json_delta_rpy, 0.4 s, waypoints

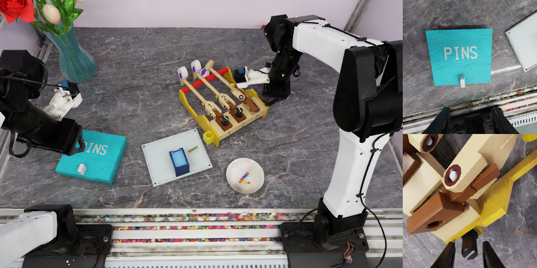R 380 -212 73, 1 6 -100, 99 -15 0, 31. L 176 286 163, 15 -11 -98, -25 -97 7, 47. Camera -120 2 709, 51 -2 -86, -1 -100 1

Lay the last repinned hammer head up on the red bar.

{"right": {"position": {"x": 19.6, "y": 27.6, "z": 48.0}, "rotation": {"roll": 3.1, "pitch": -2.8, "yaw": -11.9}, "grip": 0.28}, "left": {"position": {"x": 114.5, "y": -96.7, "z": 23.6}, "rotation": {"roll": -21.2, "pitch": -21.3, "yaw": -17.0}, "grip": 0.53}}
